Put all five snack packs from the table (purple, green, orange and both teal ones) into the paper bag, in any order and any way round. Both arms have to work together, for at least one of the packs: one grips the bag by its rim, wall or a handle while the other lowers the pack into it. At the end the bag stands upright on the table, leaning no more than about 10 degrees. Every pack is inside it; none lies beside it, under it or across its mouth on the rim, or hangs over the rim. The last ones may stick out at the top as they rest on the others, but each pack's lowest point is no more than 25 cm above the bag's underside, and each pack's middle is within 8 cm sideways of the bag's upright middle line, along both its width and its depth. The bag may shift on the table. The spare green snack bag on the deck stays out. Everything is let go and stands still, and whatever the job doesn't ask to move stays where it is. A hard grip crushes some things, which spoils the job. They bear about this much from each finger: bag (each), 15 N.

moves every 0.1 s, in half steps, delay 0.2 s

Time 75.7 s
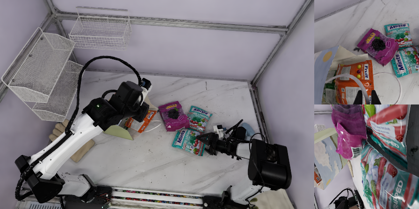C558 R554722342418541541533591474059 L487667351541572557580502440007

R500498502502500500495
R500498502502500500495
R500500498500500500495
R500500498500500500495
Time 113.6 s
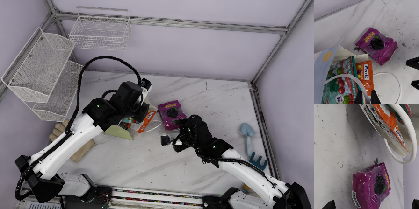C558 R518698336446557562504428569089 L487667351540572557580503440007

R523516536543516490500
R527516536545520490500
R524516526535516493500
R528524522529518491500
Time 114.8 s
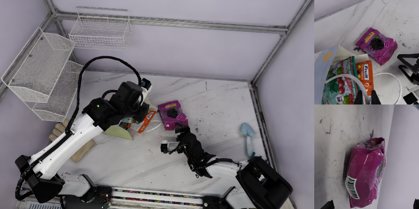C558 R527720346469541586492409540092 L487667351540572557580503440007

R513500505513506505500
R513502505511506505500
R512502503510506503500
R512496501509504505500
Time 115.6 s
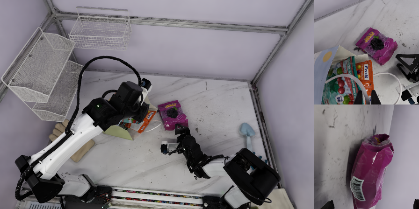C558 R528724347471537588491407536092 L487667351540572557580503440007

R510494497504502504500
R508494497
R506494499
R502492502
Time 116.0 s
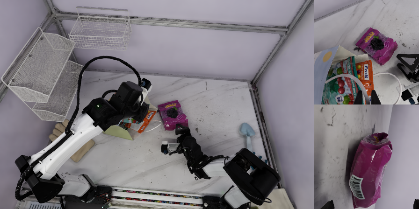C558 R529724347472536589491407535092 L487667351540572557580503440007

R502494502
hold
hold
hold
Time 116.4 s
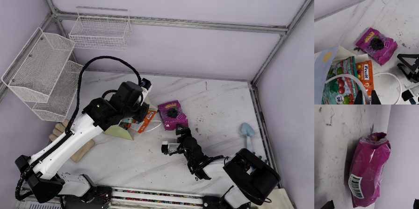C558 R529723347471535589492406534092 L487667351540572557580503440007

R493514515500502502500
R487528529
R482542542
R479538550500502504500
R475516557505502508500
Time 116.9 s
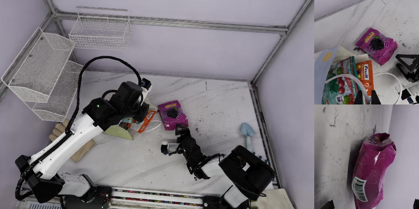C558 R528729349473537589491407536092 L487667351540572557580503440007

R477514556
R479516554
R481516554
R479518552494496499500
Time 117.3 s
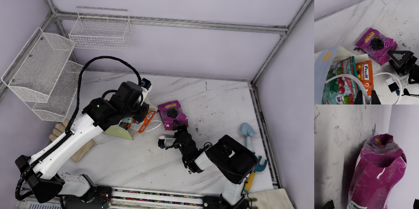C558 R525729358474532591495405532092 L487667351540572557580503440007

R479520550494496497500
R483522534491494495500
R486526527491494495500
R488526523491494495500
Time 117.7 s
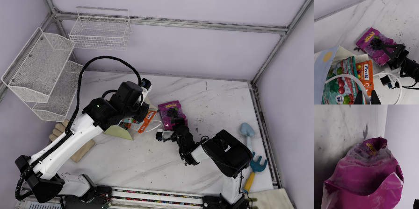C558 R523728366474531592497405531092 L487667351540572557580503440007

R486526525491496495500
R486522523491496495500
R488522519494496497500
R491518515494496497495
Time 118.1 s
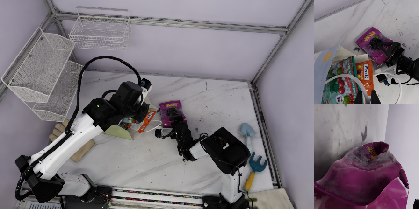C558 R522729369474532591496405532092 L487667351540572557580503440007

R493518511494496497495
R495512511494496497495
R493508511496496496495
R493504511496496496495
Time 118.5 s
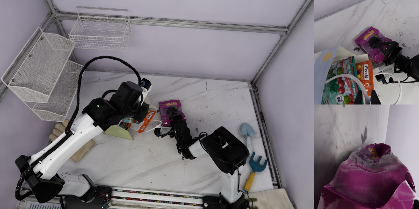C558 R521729371474533591496406533087 L487667351540572557580503440007

R493500511496496496495
R493500511498496498495
R493498509498496498495
R493496509498496500495
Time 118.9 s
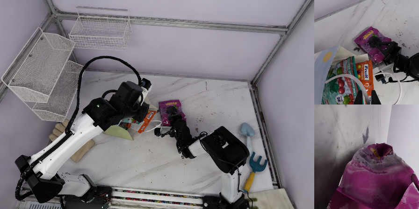C558 R521730371474534590495406534079 L487667351540572557580503440007

R493496509
R493496509
R493494509
R495494509
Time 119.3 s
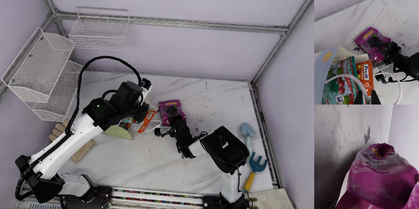C558 R521730371474535590494406535075 L487667351540572557580503440007

R496496504
hold
hold
hold
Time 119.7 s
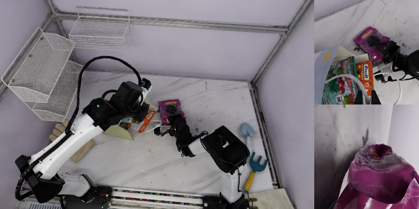C558 R520730372473535589494407535075 L487667351540572557580503440007

R498498500502500500495
R500498500502500500495
R500498500502500500495
R500498500502500500495
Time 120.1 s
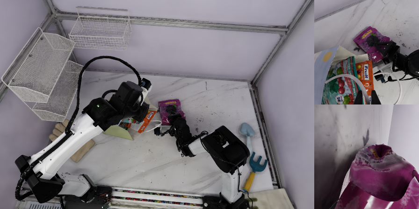C558 R520730372473536589494407535072 L487667351540572557580503440007

R500498500502502500495
R500498500502502500495
R500498500502502500495
R500498502500500502495
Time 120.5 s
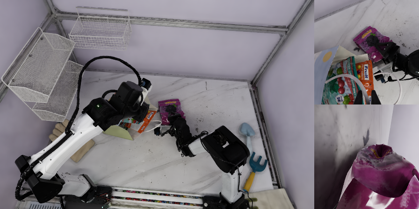C558 R520730372473536589493407535065 L487667351540572557580503440007

R500498502500500502495
hold
hold
hold
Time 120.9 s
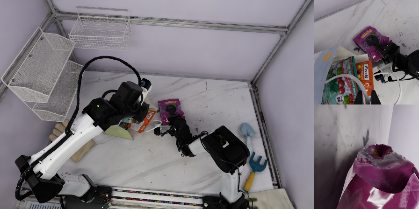C558 R520730372473536589493407535058 L487667351540572557580503440007

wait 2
R500500500500500500495
R500500500500500500495
R500500500500500500495
R500500500500502500495
R500500500500502500495
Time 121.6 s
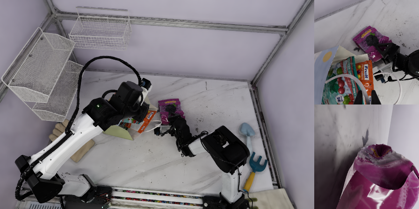C558 R520730372473535589494407535053 L487667351540572557580503440007

R500500500500500500495
R502500502500500500495
R500500500500500500495
R498500500500500500495
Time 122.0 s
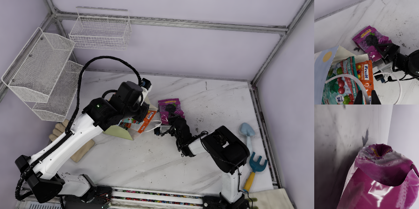C558 R520730372472535589494407535047 L487667351540572557580503440007

R500500500500500500495
R502502500500500500495
R500502500500500500495
R500502498500500500495
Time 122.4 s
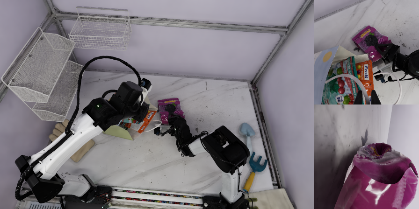C558 R520729372472535590494406535042 L487667351540572557580503440007

R500502498500500500507
hold
R514468497495496494500
R524432494493490491500
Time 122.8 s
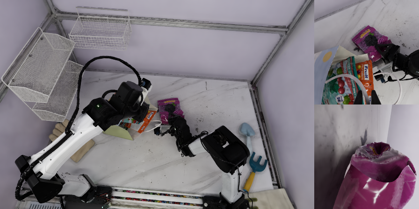C558 R520729372472535590494406534040 L487667351540572557580503440007

R541408482489482487500
R552398473489476485500
R556422453482470482507
R554448433474466476500
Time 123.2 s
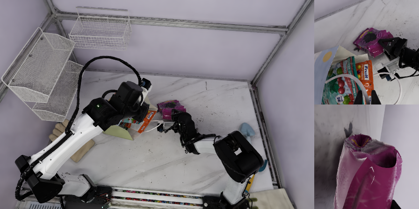C558 R525717372471535589492406534038 L487667351540572557580503440007

R500500500500500500500
R500500500500500500507
R492520505
R509500493
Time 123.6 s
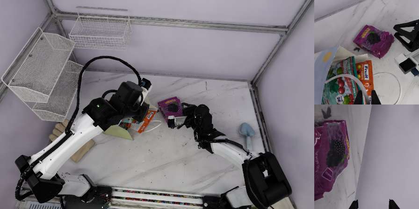C558 R533702370466534588488406532035 L487667351540572557580503440007

R507494493500500500507
R507504493
R505506493
R505506493
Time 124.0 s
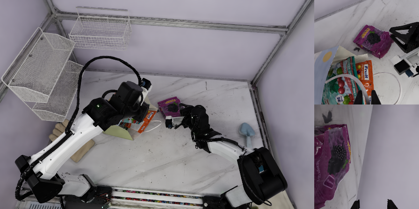C558 R531703371466534588489406532031 L487667351540572557580503440007

R503506494
R503508494
R501512494
R501512494
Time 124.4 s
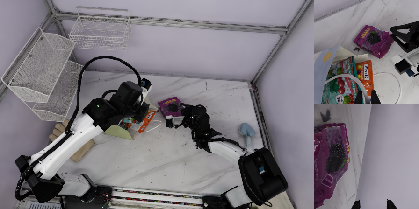C558 R532702371466533588489406532031 L487667351540572557580503440007

R500508496
R500504498
hold
hold
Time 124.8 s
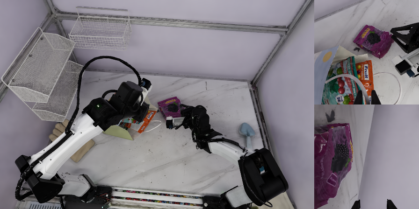C558 R532704370466535587489406534031 L487667351540572557580503440007

hold
R518496482496494502514
R537494466492488505510
R535508443493486507540
R518524430497486508540
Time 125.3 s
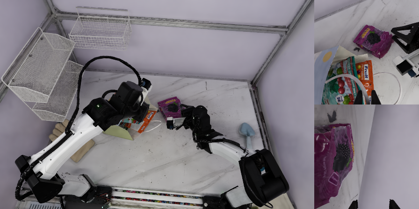C558 R534704369465536587489407534040 L487667351540572557580503440007

R497534444496488504531
R482544457500492504514
R476532474508498503508
R474534474510500503500
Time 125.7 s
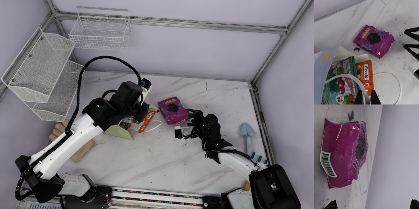C558 R540709358461539583490408538090 L487667351540572557580503440007

R483522490508504503500
R492518505508506503500
R495514513508506503500
R493524511506506501500
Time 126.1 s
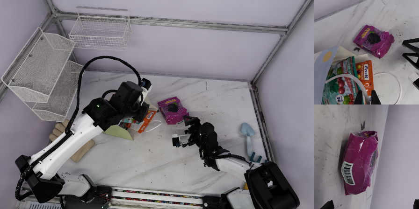C558 R537714353459538583489408536092 L487667351540572557580503440007

R493524507
R491518507
R493514507504504504500
R493516507
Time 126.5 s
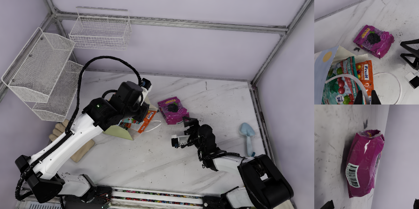C558 R537718354460537584489407535092 L487667351540572557580503440007

R494520505
R494518503
R494512503
R494506503
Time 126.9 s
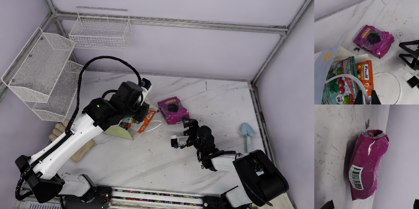C558 R536721354461536585489407535092 L487667351540572557580503440007

R494504505
R494506503
R494508503
R494508503
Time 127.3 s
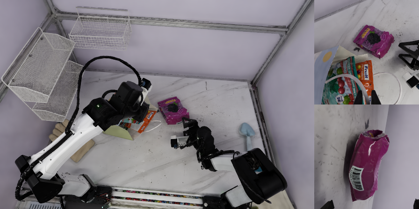C558 R536721354460535585490406533092 L487667351540572557580503440007

R496508502
hold
hold
R500496502
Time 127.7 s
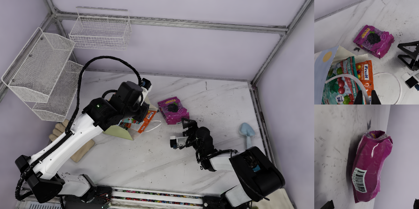C558 R536722354461535585490407534092 L487667351540572557580503440007

hold
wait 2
R489516515
R481532530500500498500
R472544543
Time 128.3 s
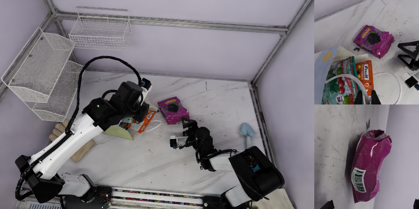C558 R536722355461535585491406534092 L487667351540572557580503440007

R470534547
R471514553508502503500
R474516549
R478518548
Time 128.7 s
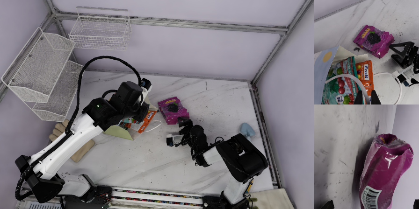C558 R531729361461536585490407535092 L487667351540572557580503440007

R480518548
R480520548494500497500
R484522544493500495500
R491522531491500495500
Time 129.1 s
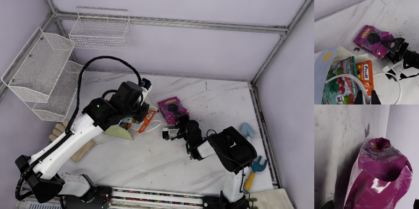C558 R527729370461531587492405531092 L487667351540572557580503440007

R494522525491500495500
R494522523491500495500
R494522523491500495500
R496522520491500495500
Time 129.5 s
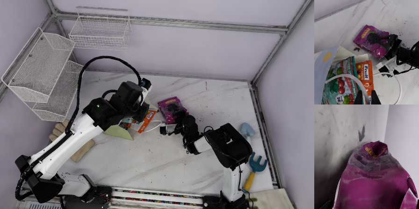C558 R524729376461531587492405531092 L487667351540572557580503440007

R499522514491500495500
R501520510491500495495
R503518506493500495495
R505514506493500495495
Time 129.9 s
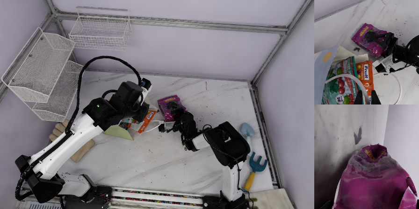C558 R522729379461532587492405531091 L487667351540572557580503440007

R503508506496500496495
R503504508496500496495
R503498510496500496495
R503498508498500496495
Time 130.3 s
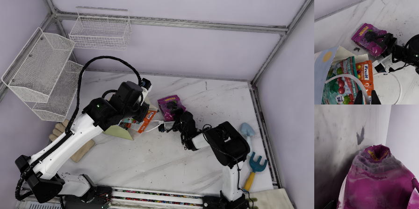C558 R522730379462534586491406533084 L487667351540572557580503440007

R503496508498500498495
R503494508500500498495
R503492508
R503490508
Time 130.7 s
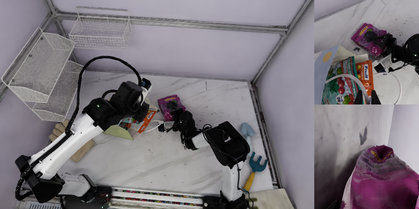C558 R522731379462536585490407535077 L487667351540572557580503440007

R503490508
R501490508
R501490506
R500490504
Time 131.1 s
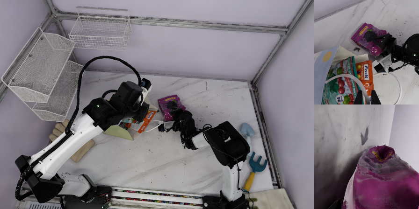C558 R522731379462536585490407535076 L487667351540572557580503440007

R500492502
R500492502
R500492502
R500492502
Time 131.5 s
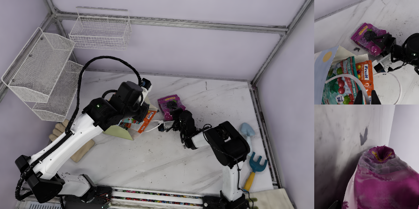C558 R522731379462536585489407535076 L487667351540572557580503440007

R500492502
R500492502
R500492502
R500494502
R500494502
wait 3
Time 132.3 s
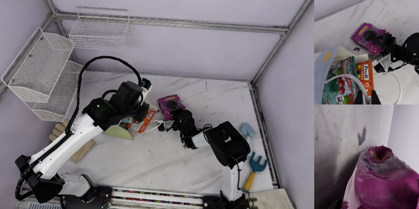C558 R522730380462536585489407534076 L487667351540572557580503440007

hold
R500500500500500500495
R502500500500500500495
R500500500500500500495
R500500500500500500495
R500500500500500500495
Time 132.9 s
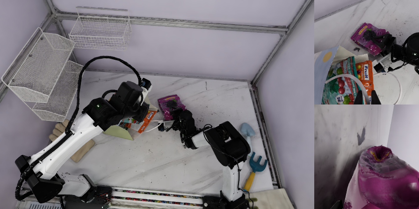C558 R522730380462536585489407534070 L487667351540572557580503440007

R500500500500500500495
R500500500500500500495
R500500500500500500495
R500500500500500500495
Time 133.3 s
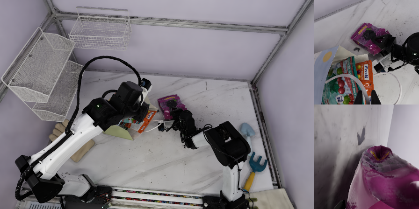C558 R522730380462536585489407534063 L487667351540572557580503440007

R500500500500500500495
R500500500500500500495
R500500500500500500507
hold
